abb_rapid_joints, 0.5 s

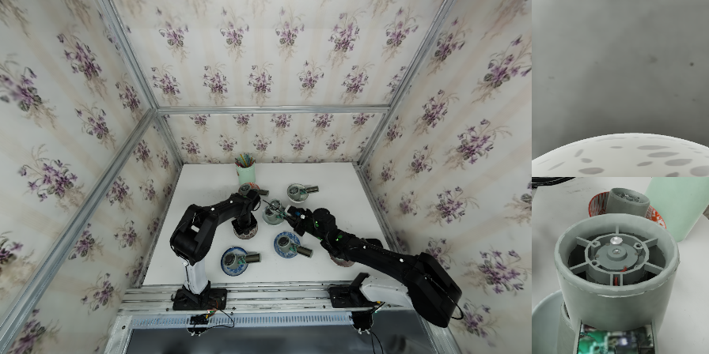R joints 38 71 30 19 -5 -23, 283 -53 172, 67 64 -37, 74 -58 34, 36. L joints -30 107 68 -52 0 -59, 276 142 31, -2 1 -100, 48 -88 -2, 39. Camera -122 58 896, 65 -2 -76, -2 -100 1
T_ROB_R: MoveAbsJ [37.8,71.0,29.6,18.9,-4.8,-22.6], vmax, fine, tool0;
T_ROB_R: g_MoveTo 35.6;
T_ROB_L: MoveAbsJ [-30.5,107.2,67.9,-51.9,0.4,-59.0], vmax, fine, tool0;
T_ROB_L: g_MoveTo 38.6;

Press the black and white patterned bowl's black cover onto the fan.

T_ROB_R: g_MoveTo 0.0;
T_ROB_L: MoveAbsJ [-30.3,107.6,67.4,-50.6,0.8,-59.3], vmax, fine, tool0;
T_ROB_L: g_MoveTo 37.6;
